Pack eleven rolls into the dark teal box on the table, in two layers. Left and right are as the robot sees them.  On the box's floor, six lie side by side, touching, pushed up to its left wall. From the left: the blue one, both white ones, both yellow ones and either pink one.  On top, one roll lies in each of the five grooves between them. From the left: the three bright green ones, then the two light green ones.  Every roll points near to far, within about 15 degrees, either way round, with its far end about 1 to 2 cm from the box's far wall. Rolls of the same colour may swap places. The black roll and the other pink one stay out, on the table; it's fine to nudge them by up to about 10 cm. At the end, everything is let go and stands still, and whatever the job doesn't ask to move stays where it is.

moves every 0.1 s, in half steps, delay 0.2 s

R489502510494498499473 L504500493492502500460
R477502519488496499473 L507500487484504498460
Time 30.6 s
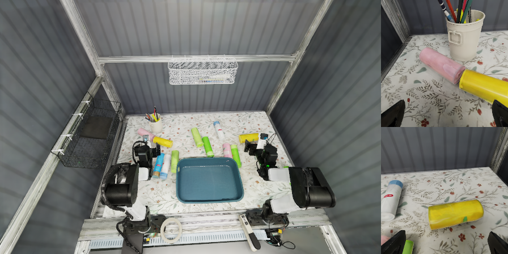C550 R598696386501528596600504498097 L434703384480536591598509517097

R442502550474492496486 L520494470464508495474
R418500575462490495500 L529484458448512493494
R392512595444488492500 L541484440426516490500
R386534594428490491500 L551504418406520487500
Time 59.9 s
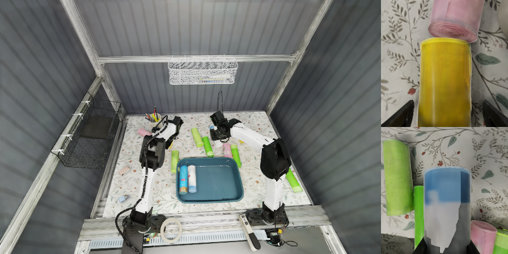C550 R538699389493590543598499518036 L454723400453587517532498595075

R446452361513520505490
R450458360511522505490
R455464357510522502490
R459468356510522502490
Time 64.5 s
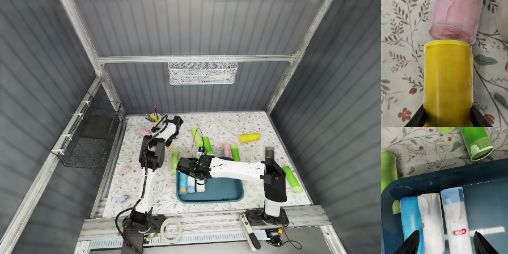C550 R517696344506587548598505479081 L454723399453587517532499595039

R646488594493556504500 L521362499504518499490
R641496590492552506500 L532344485504536499490
R635500589492550506500 L562358449502552500490
R628498591494548509500 L589376429504562499490
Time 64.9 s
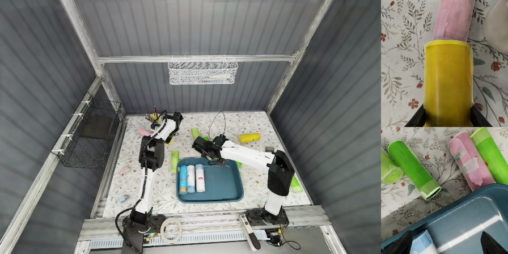C550 R542695362524588540584502446081 L455710399454587518536500593039

R623498594496548509500 L614424406502564500490
R617502601496546509500 L628460408504562499490
R617508603492546508500 L633482411507560498490
R618512599490544508500 L635484414510556494490
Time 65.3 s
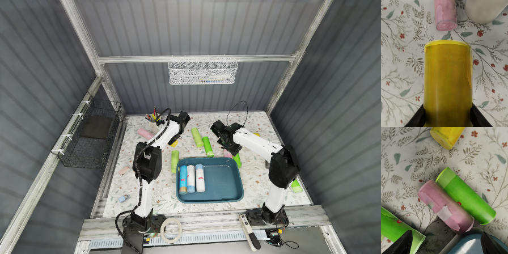C550 R565695379532590531563505423081 L470697382460587529564503577039

R621512596490544508500 L634478416513554491490
R622512592490546508500 L634472416513554489490
R612510581490542508500 L635472414513554489490
R602512570488540507500 L633476411511552490490
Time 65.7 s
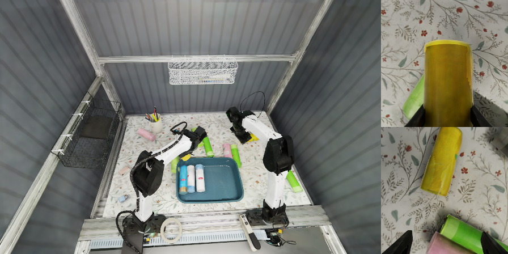C550 R586697398536591521539505408081 L491698365471588538584505553039

R572510540486530507500 L634480409509552490490
R547508518486522505500 L634480407509552490490
R521508489484512504500 L622480415507546489490
R505504481486506505500 L612480422506542491490
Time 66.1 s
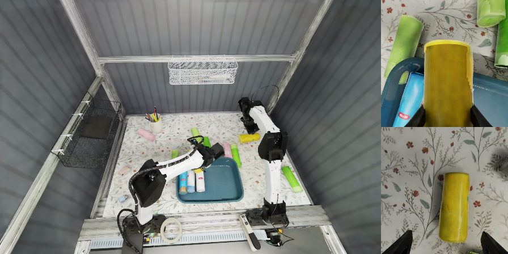C550 R602699412538592513520506402081 L512698347484588546596503526039

R499504479491502504500 L585480449506530491490
R499504485493502504500 L567480469506522491490
R499504489495500505500 L546484491504512491490
R498500491 L533486502504506493490
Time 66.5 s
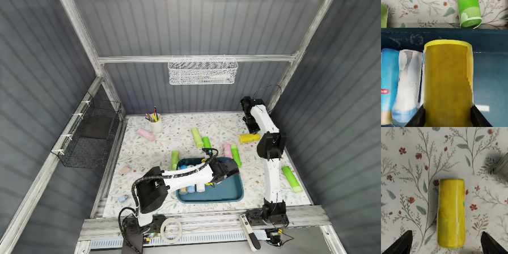C550 R603699410538592509519502402081 L525697335495587548600502507039

R498500493 L525486508504504493490
R499500496 L524486510504504493490
L522486510504504493490
L522486510504502493490
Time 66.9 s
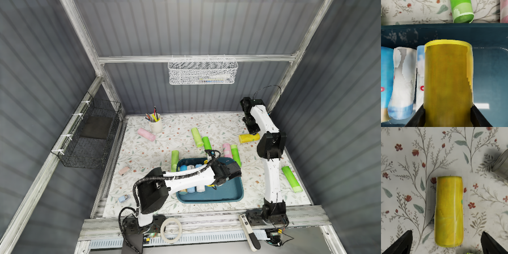C550 R602699409536593508519501402081 L526697334495588548600502505039

L521488507504502493490
L515492506503502495490
L507498504
L502500500
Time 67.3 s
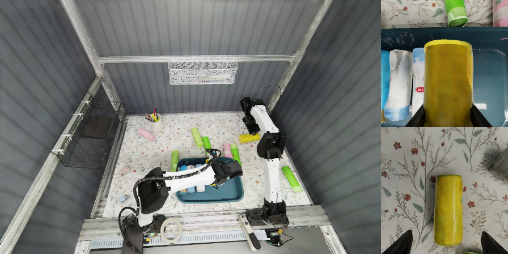C550 R602700409536593508519501402081 L529696335498587549600499504039

hold
hold
hold
hold
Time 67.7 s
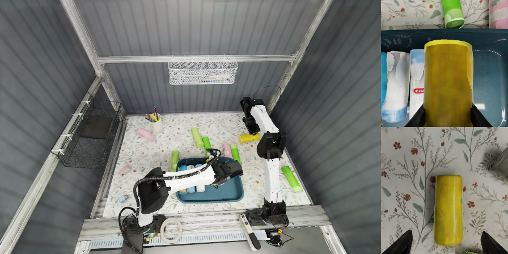C550 R602700409536593508519501402081 L529696336499587550600499504039

hold
R500496500
R502512500 L495512503
R504526501 L494526507
R509560504 L490558516
R513578514508498500500 L488584524
R513576522512498501500 L492596525
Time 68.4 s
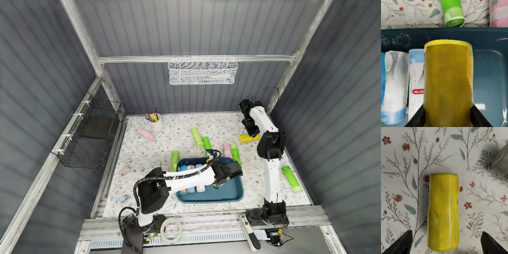C550 R602707406536593503519495402081 L529699335500587550600499503039

R511564531516498502500 L498594524
R505542538518500502500 L506580518
R503534532514500501500 L507568514502498492490
R502520527512500501500 L497546512502498492490
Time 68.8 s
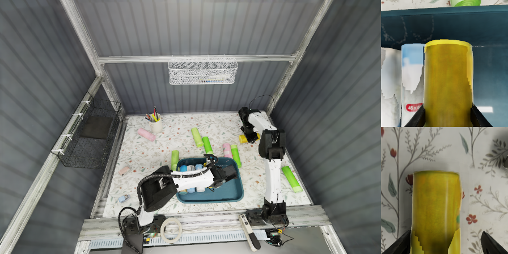C550 R604720406536593503520495402081 L526714337497587549600502503039

R502516517508500500500 L487530511501498494490
R501510511 L487514509
R502506509 L494504509
R502502509 L498496508
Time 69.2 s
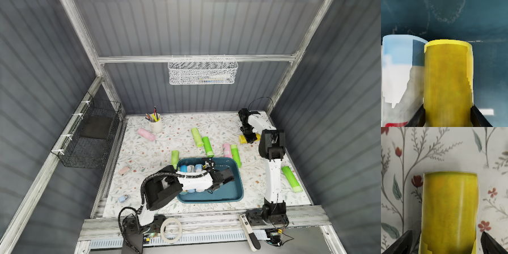C550 R604722408536593506520499402081 L525721338498587550600500503039

R502502507 L497496505
R503502505 L495496505
R501502502 L495496505
L495496503
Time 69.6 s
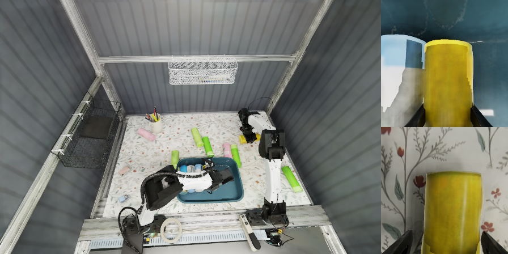C550 R604722409536593508520500402081 L525721338499586550600500503039

L498494501
L498494500
L500494500
L500494500
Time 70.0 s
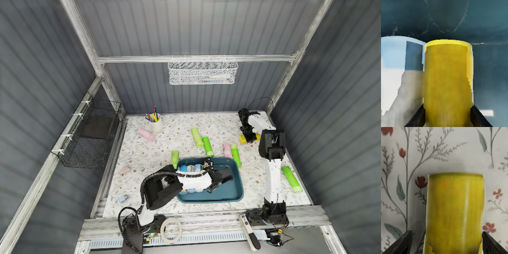C550 R604722409536593508520501402081 L525721339499587550600499503039

hold
hold
hold
hold
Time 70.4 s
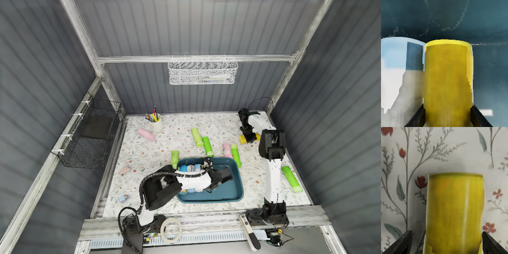C550 R604722409536593508520501402081 L525720339499587550600499503039

hold
R500502498500500500460 L500500500500500500514
R500502498500500500460 L500500500500500500514
R500502500500500500460 L500500500500500500513
R500500502500500500460
R500500502500500500460 L496504499
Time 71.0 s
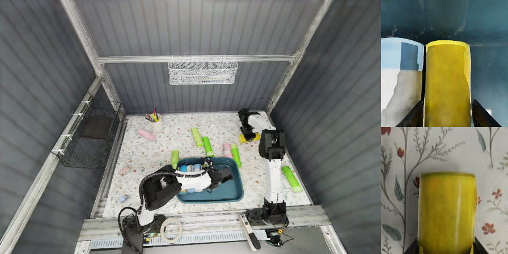C550 R604722409536593508520500402047 L525720339500587550600498503052

R500500502500500500460 L496504499
R500500502500500500460 L496504499
R500486502 L496490499
R500474502 L496478499
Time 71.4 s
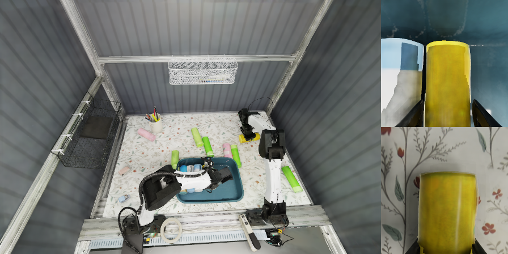C550 R604722409536593508520500402046 L525720339500587550600498503052

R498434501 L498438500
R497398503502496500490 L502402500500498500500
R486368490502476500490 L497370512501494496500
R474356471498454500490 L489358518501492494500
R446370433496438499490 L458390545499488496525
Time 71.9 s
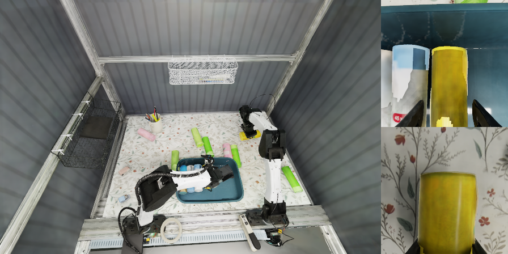C550 R604713410536593510522502402046 L526708339501586550600497504052

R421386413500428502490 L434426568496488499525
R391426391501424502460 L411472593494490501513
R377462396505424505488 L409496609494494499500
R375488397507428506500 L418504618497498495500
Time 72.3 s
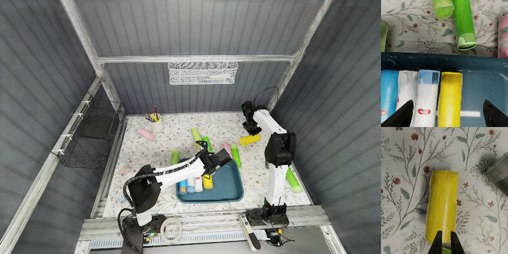C550 R596696396533593516550497414003 L516693351498586551599494513077

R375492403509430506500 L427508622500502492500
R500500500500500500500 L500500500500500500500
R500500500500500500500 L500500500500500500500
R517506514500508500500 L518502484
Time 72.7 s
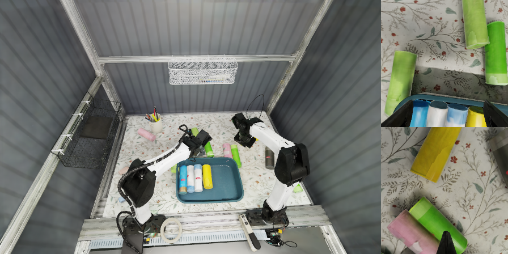C550 R580696377527594523576494435000 L498693368494587549597494522077

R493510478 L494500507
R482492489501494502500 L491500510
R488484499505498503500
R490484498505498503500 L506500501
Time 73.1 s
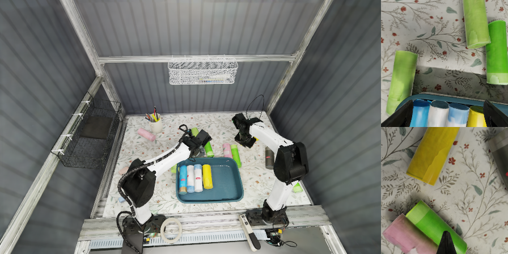C550 R584699380529594520572492431000 L501694365495587548598495520077

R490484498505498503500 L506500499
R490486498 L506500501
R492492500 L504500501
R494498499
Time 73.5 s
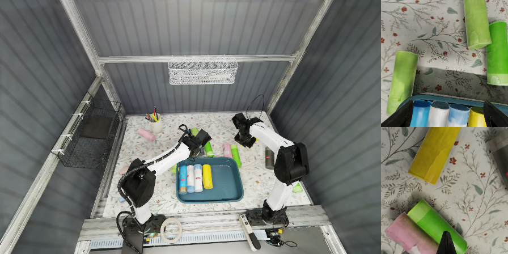C550 R583697380529593522572494431000 L501694365495587548598495520077

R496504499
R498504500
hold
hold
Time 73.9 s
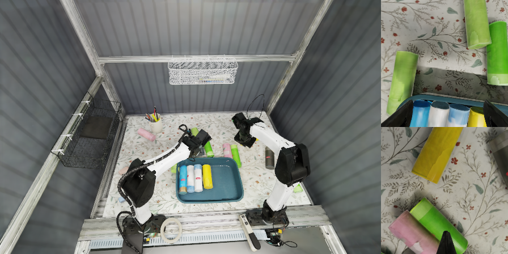C550 R583697380528593522573494431000 L501694365495587548598495520077

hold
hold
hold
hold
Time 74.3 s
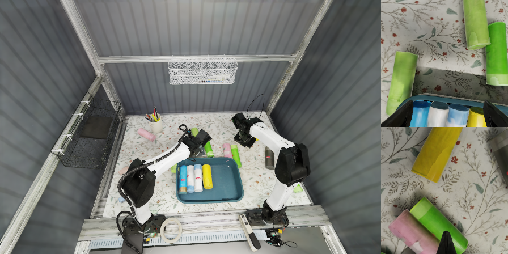C550 R583697379528593522573495431000 L501693366495587549598494520077

R509502513500508500540
R517502525502514500540
R540506561504534501540
R561510593506552501540
R582518611506564501534
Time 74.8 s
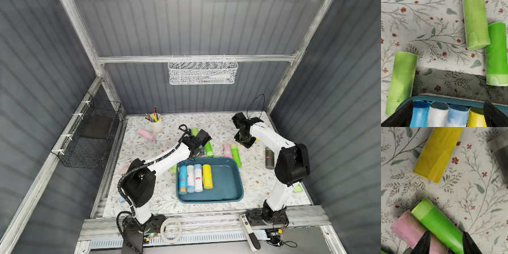C550 R583696382528593523570497428047 L501694366495587549598494520077

R587522606506568501515
R571518573502556500500
R553514546500544498500
R532512512495526497500
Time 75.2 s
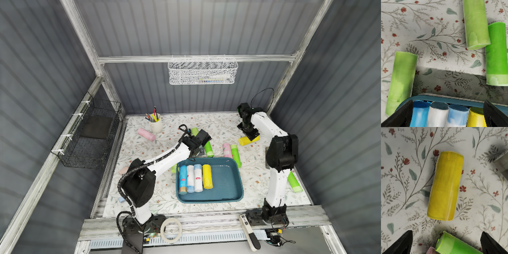C550 R595698402531593519544504410081 L501694366495587549598494520077

R521510499495516497500
R516512494493510494500
R513514497493506494500
R513512499495504495500
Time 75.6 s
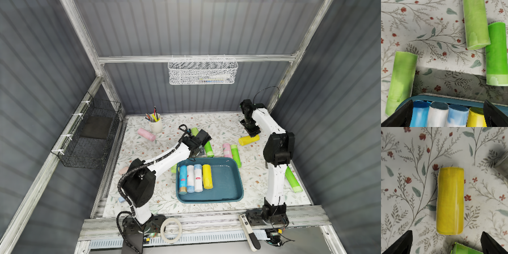C550 R597698404532593516535505406081 L501694366495587549598494520077

R512512501495504495500
R510512500495504495500
R508508500
R506502499
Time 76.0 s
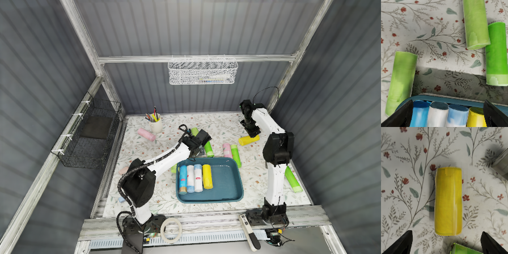C550 R598699404533593514534502406081 L501694366495587549598494520077

R504498499
R504498501
hold
hold
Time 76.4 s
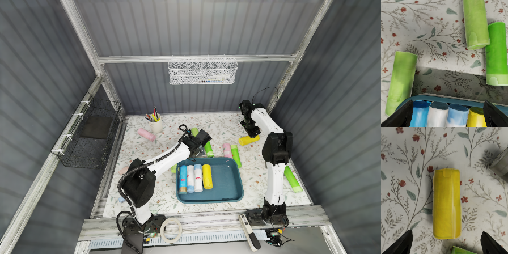C550 R598699404535593513533501406081 L501694366495587549598494520077

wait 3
R503514503
R507530506502498500500
R516572510500494500500
R522606512500492502500
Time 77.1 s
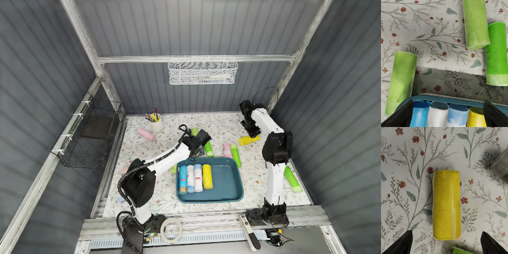C550 R599700404535593514532502405081 L501694366495587549598494520077

R519606515501492502500
R513596522503492503500
R501576523505492503500
R493562519505492503500
